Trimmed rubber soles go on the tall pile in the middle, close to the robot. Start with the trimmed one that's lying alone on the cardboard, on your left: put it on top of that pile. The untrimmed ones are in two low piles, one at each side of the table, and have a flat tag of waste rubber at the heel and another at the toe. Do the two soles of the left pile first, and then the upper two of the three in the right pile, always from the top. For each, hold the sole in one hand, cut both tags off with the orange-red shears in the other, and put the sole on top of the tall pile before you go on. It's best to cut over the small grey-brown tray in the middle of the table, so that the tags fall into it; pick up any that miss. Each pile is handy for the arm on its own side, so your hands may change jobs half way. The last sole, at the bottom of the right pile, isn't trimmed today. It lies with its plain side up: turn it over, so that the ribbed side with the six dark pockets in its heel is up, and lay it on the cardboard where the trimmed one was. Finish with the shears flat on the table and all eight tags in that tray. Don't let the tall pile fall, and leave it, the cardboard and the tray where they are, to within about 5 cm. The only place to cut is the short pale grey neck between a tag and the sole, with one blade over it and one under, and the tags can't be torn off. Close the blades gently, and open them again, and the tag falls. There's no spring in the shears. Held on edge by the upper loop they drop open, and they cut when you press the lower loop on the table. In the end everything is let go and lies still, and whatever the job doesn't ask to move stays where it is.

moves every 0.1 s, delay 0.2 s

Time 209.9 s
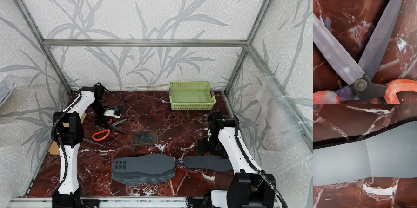C550 R563694334501600497597498474085 L426709387523597490502490401072

R498509503502531501500 L523480492505469505500
R498509503502531501500 L524479491505469505500
R498508504502531501500 L525479489506469505500
R498509504502531501500 L527479487506469505500
R498509504501530501500 L528482483505468505500
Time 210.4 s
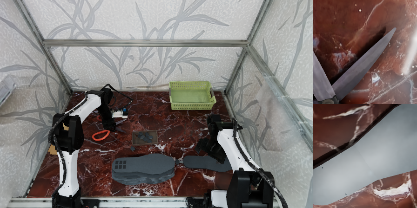C550 R563698333501600497583498445085 L435708381517598493532488406072

R497509503501530502500 L530484481505468505500
R497509503501529502500 L530486479505469504491
R497508503502529502500 L529488477506469504491
R497506503502523502500 L521487485507475503495
R497506503501522502500 L521487486507476502495
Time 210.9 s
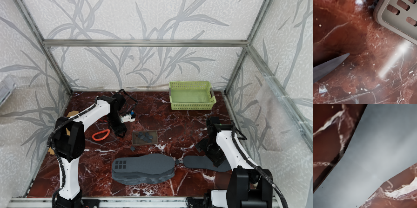C550 R563702332500600497559497419085 L447707369509599494561490421066

R497506503501523502500 L523488485507475502495
R497506503501520502500 L520489486506478501500
R497506502501521501500 L524490481506479502495
R498507502501522501500 L525490480506477502495
R498506502501519501500 L521490484506480501500
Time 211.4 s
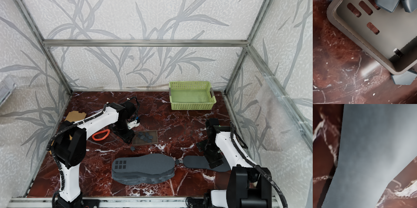C550 R563705332500600497534497406085 L458708358503600495580495440057

R498507502501522502500 L518497488506482500500
R497507502501524502500 L513505493506484499500
R497514502501521502500 L508510499506488499500
R497519502500516502500 L506510504507492498500
R498520503501511501500 L506509508507495498500
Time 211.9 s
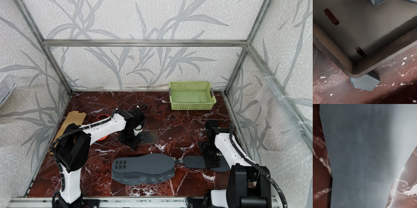C550 R563708331499600498509498400085 L464712350499600495589498455055

R498513505502507501500 L505505508506497498500
R498509506503505501500 L505504508506498498500
R498508505502503501500 L504506506505499499500
R498510503 L502508505504499500500
R498510502 L503508505504499500500
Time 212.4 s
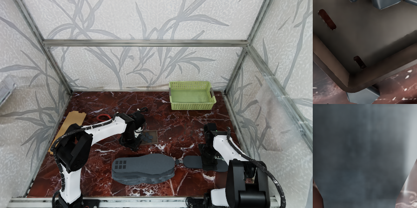C550 R563714331499600498501498400085 L464716351501600497591498458055

R498509502 L503508505504499500500
R498508502 L502508504503499500500
R498507502 L502507504503499500500
R498504502 L502505504503499500500
R498502502 L502503504503499500500
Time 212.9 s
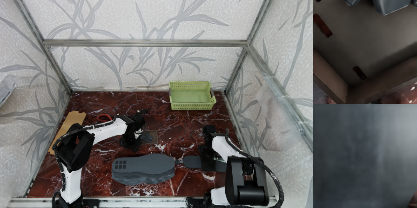C550 R563718331499600497500497400085 L465719351501600498591498458055

R498500501 L502501504503499500500
R498500501 L502501504503499500500
R497500500 L502501504503499500500
R497500500 L502501504503499500500
R498500500 L502501503503499500500
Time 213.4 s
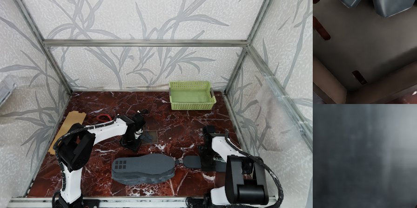C550 R563719332499600498500498400085 L465719351501600498591498458055

L501501503
L501500503
L501500503
L501500502
L501500503
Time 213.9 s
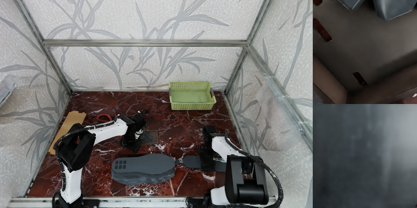C550 R562719332498600498499498400085 L465719351500600499591500459054

L501500503
L501500503
L501500502
L501500502
L501500502
L502500505
L504500508
L504500508501500499493
L504500508501500499493
L503499507501500499460
L503500506500500500460
L501500504500500500469
L502500503499500500474
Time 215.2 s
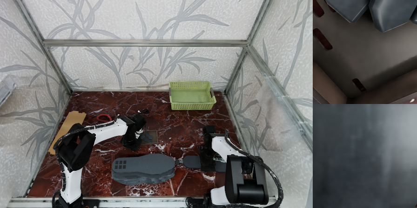C550 R562719332498600498499498400085 L465719352501600501591500459029

L501500502499500500474
L501500501499500500474
L501479500
L500459499
L508458511
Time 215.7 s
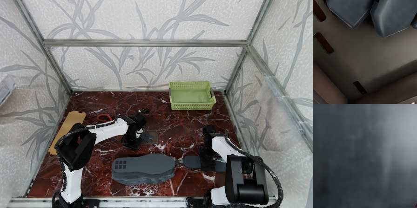C550 R562719332498600498499498400085 L466719353500600501591500459027

L512464518
L510477515
L504496508496501503490
L500504502494501504490
L501503504496501503490
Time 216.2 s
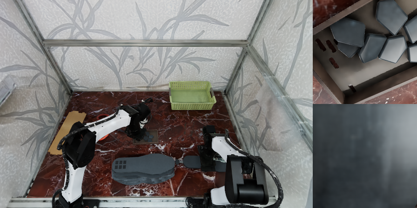C550 R562719332498600498499498400085 L473709363503600505591499459027

L502499506
L500494503
L498496500
L496498498
L496501497
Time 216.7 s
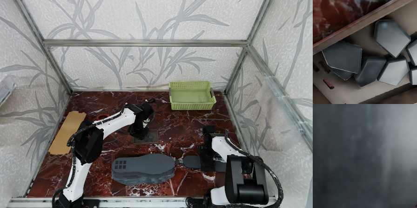C550 R562719332498600498499498400085 L475713365501600503591500459027

L496504497
L495505497
L495505497
L494503496
L494501496
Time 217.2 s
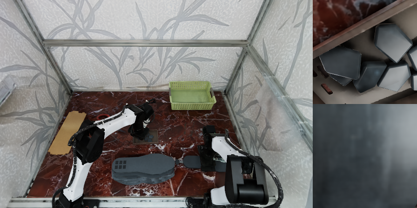C550 R562719332498600498499498400085 L475714366501600503591500459027

L494499496
L494499495
L494499495
L494499495
L495497496
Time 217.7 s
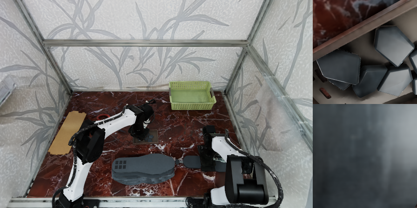C550 R562719332498600498499498400085 L475715365501600502591500459027

L496496497
L497496498
L498496499
L499495499
L500495500
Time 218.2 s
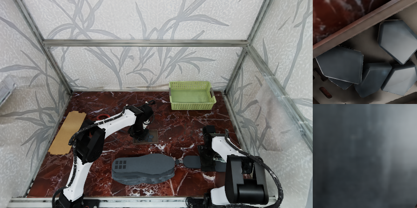C550 R562719332498600498499498400085 L474716365500600501591501458027

L500495500
L501495501
L501495501
L501495501
L501496501
L501497501
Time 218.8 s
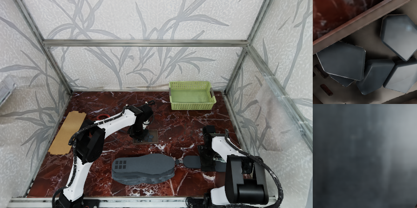C550 R562719332498600498499498400085 L473716364499600501591501458027

hold
hold
hold
R500500500500500500460 L501501500500500499516
R500500500501500500460 L501501500500500499516
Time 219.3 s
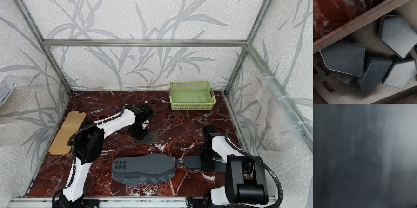C550 R562719332498600498499498400085 L473715365500600502591500458027

R500500500500500500460 L501501500500500499514
R500500500500500500460
R500500499500500500460
R500500500500500500460
R499478505502499502490 L500478501500498497500
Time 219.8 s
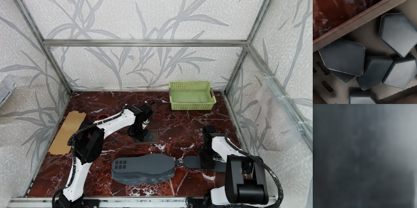C550 R562719332498600498499498400065 L473715364500600501591500458042

R497455510503498503490 L499456502500497495500
R489447518508496506490 L499455504501493489500
R483452518511494509490 L498462505501491485500
R481469508508494509490 L498479502499491486500
R477475509508492511490 L498492500497490485500
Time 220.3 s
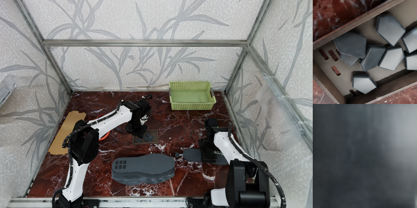C550 R560705340494599509500509400065 L473703366510599503592492462042

R473472516511491513490 L503496502498490483500
R476473519512492511490 L505496503499491484500
R473470522515491512490 L507489508501490481500
R470469524517489514490 L509486510501490478500
R475473522516491512490 L508490508501492482500
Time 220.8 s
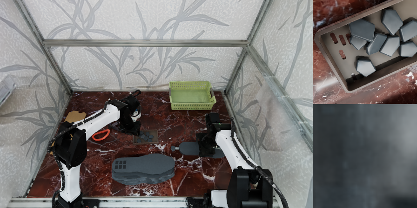C550 R553698343480597516505517402065 L469700365526597503594476474042

R473471527518490513490 L509489509500492480500
R470468529520488514490 L510488509500491477500
R465465533523486516490 L509486508500491473500
R462463535525485517490 L509483510500490471500
R461464534526484518490 L512480511501492470500
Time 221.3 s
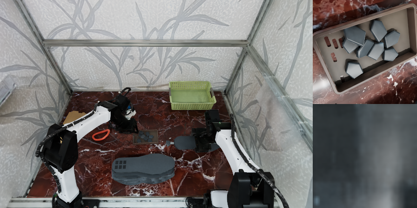C550 R544692350464590526511532406065 L467697366546589506588455487042

R460464534527484518490 L514480512501493469500
R461466533527483519490 L515480511500495468500
R460469531527482518490 L514479511500496467500
R460475527526481518490 L515478510501497467500
R460478524525480518490 L515476509501499467500
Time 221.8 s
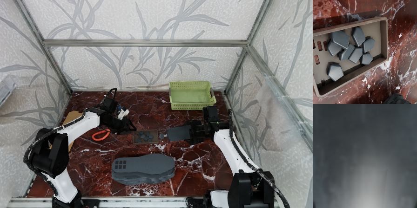C550 R534685359446575538515553416065 L467694367568572511573431499042

R460479522526480518490 L516475508502501466500
R460477522527480518490 L515474509503502466500
R460477520529479517490 L515475507503504466500
R460477519529478517490 L515476506503506466500
R461478517530478517490 L515479505503508469526
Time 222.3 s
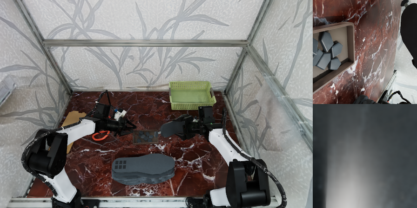C550 R520684368425554538517572432065 L469691368590542514541409506042

R461479514530478517490 L514485503503510472526
R461481511531477517490 L513487501503511474539
R460481509531477517490 L512486500505511475525
R458483506531477517490 L509487498505509482513
R457484504531477516490 L506486497506507488500
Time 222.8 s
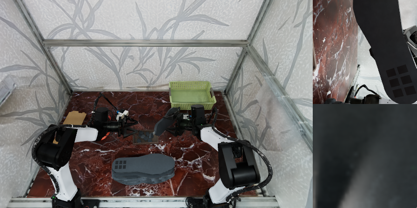C550 R509686374412535531516585450065 L472688370599514510513401507085

R458483502530478516490 L504487496507506493500
R462479502530480515490 L503493496506504496500
R468474503529483514490 L503500497503503498500
R479470501525488511490 L504503498502503498500
R483472500523489509490 L503504499
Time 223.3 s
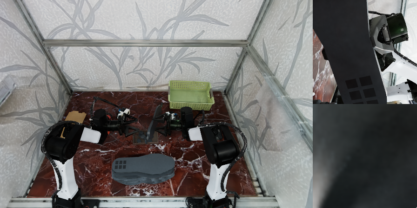C550 R492692377402516514511595471065 L473684370600501505501400503092

R485477499520490508490 L502504500
R484482499518491508490
R485487497516492507490 L502497500
R487486497515492506490 L502498501
R488484498516493506490
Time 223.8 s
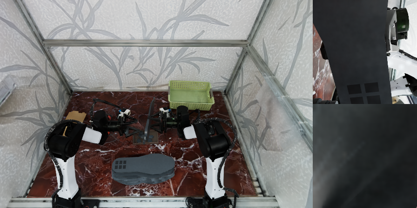C550 R487691378401509508507598482065 L473685369600500504500400503092

R488483499516493506490
R489485498515493506490
R491486497513494505490
R494486497512496505490
R496485497511497504490
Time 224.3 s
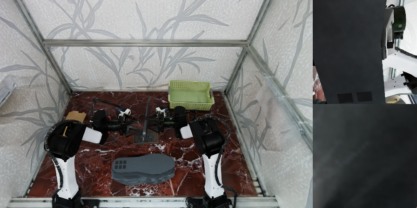C550 R484691379400505503505599488065 L474685369600500503499400501092

R497485497511497504490
R497486497510497503490
R497486497510497503490
R497487498509498503490
R498489499508499503490
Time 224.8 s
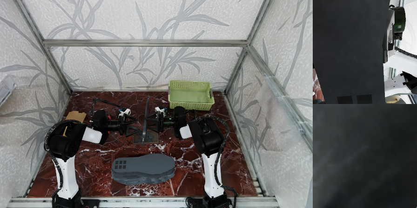C550 R483690379400504501503599490065 L474685369600499503499400501092

R499493500506499502490
R500496500503500501490
hold
hold
R500502501
